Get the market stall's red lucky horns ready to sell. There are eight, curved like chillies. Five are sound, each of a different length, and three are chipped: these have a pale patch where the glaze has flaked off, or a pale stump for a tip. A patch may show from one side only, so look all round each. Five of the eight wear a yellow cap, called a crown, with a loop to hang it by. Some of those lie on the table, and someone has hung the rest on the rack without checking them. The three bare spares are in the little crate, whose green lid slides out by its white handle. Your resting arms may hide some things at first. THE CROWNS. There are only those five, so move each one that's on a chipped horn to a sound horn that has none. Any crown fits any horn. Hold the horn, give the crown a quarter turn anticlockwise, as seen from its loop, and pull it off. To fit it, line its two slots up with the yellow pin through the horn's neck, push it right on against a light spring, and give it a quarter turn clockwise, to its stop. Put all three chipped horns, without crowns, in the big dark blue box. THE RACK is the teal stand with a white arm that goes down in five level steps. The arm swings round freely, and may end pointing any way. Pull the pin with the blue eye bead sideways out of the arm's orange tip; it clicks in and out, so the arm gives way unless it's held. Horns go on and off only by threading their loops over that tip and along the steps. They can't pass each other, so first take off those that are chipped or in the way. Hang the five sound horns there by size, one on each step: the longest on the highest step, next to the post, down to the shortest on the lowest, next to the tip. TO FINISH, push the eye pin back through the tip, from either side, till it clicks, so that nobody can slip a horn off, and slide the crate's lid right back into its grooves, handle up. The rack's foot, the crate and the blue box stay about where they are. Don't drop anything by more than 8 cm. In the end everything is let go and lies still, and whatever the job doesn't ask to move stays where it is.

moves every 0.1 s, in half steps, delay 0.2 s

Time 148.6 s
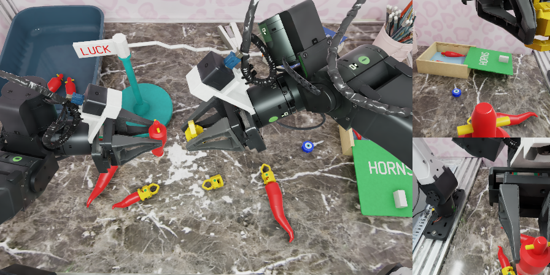C563 R491604305411538474476511597025 L478619314599512509510493401028

R516566495514500462490 L402542487476496539490
R515564496515500461490 L398538481477496542490
R516562499515500461490 L398532476477498542490
R515558501515500461490 L409526466476500539490
R516560499514500462490 L424522465474502534490
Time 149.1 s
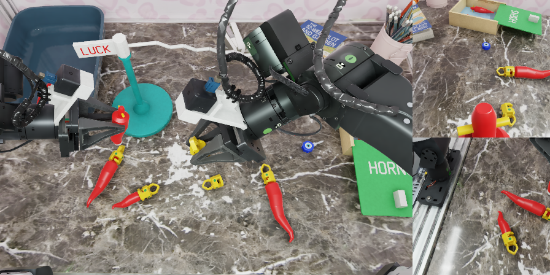C563 R493614303421557476479511597025 L460622323592535519524492403028

R518560500514500462490 L430518470473498531490
R518558500514500462490 L428514482475496528490
R518558500514500462490 L427512491476492526490
R516556499514500462490 L428512496478492527490
R517554502513500464490 L428510500479490525490
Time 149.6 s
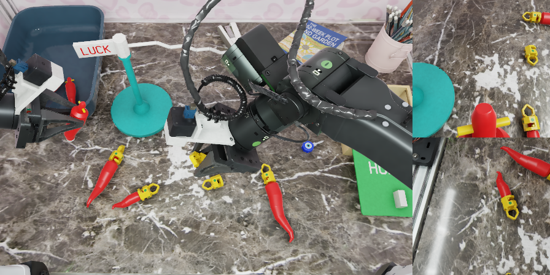C563 R494624302436575481481509598025 L441625326578558523533493406028

R516540503511500472490 L453508490480494517490
R516540503510502471490 L455510496480492517490
R515542501511502470490 L452514503480490517490
R514550498511502465490 L441514515482486522490
R517556497511502463490 L440518526481482524490
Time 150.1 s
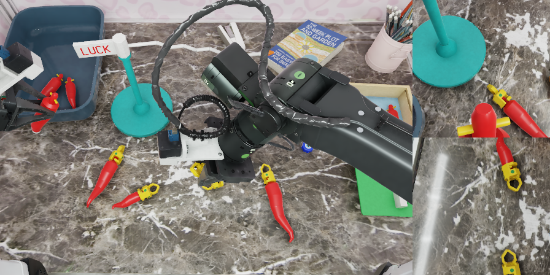C563 R495633301452586486481505598025 L426626332565571527542496409028

R520558501511504461490 L445524535482480527490
R520552501511504463490 L453524537483480525490
R522556500511504461490 L460530545485480526490
R523556498513502460490 L467536553486480529490
R521550499512502461490 L479534552487482527490
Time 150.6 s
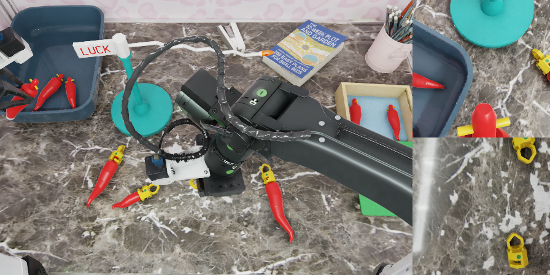C563 R496643299471595491481504598025 L413629341546583531553502415028

R523550498512504461490 L483538556487482527490
R523552498513504460490 L484542559486480529490
R524546501512504461490 L488540556487482527490
R522550500512502461490 L489542559486482529490
R522550500512502461490 L488540561488482530490
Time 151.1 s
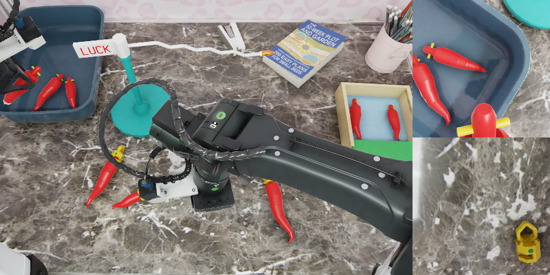C563 R497653298493600497482502598025 L408635354527591530561508421028

R523546498511502463490 L490538557489482528490
R518552495511502465490 L493544555492486525490
R515558496510500467490 L496552554494488521490
R514556498508500470490 L498550550496490518490
R513554500505500480490 L502564537496494512490
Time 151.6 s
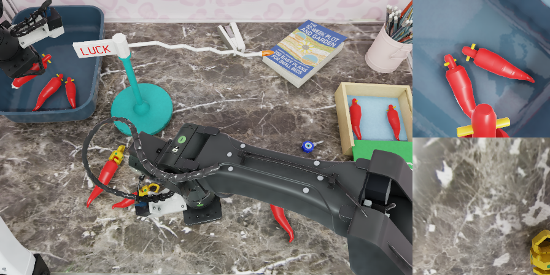C563 R498664296512599502482500598025 L407643369508595529565517426028

R510548503504500488490 L506576519497498505490
R507536504 L509572504
R519540498500498491490 L511574492491500500490
R528544494497498487490 L512570488491502500490
R528536494497498487490 L515566483489502499490
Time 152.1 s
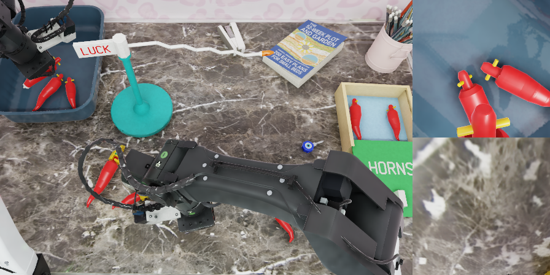C563 R497672296518598504482499598025 L406654375501595530566522428028

R525524495499498488490 L517564475486502497490
R521516497500498491490 L516548477487502498490
R521512497500498491490 L514534480489502499490
R522512495500498491490 L514524480490502497521
R522510495498498490490 L516522481490502497521
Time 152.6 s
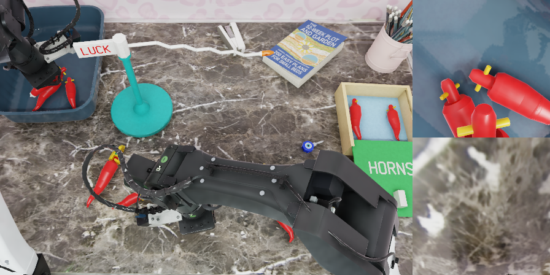C563 R497676295520598504482500598025 L406662375501596528566521428028

R520508496500498491490 L515522478490502497519
R514504498499498493490 L515522478487502498500
R513504497498498495490 L514520480490502497500
R508502497 L510514485492502498500
R506502496 L504512487492500498500
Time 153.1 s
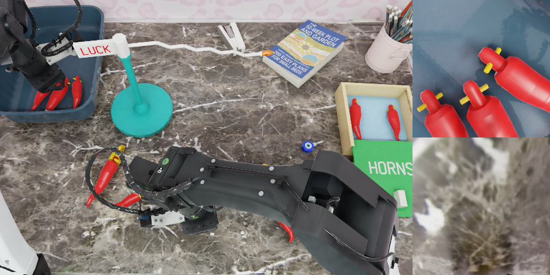C563 R499677295522597504482500598025 L407663375501596527566520427048

R505500498499498497521 L501508489
R503500499498500499521 L501504494
R503500499500500500519
L499496502
L500496504
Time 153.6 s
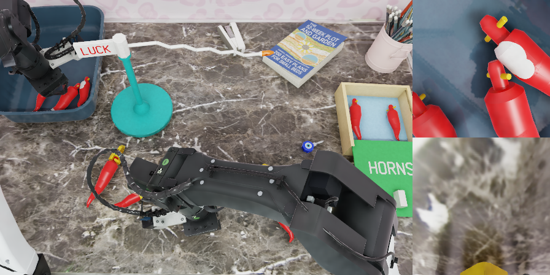C563 R500677295524597504481501598045 L408665372502597523566516426048

R496498503 L500496504
R496498503 L500482496498500499500
R496498503 L502470487494500499500
R504474497499502497500 L503440486
R512450493496502494500 L503418484
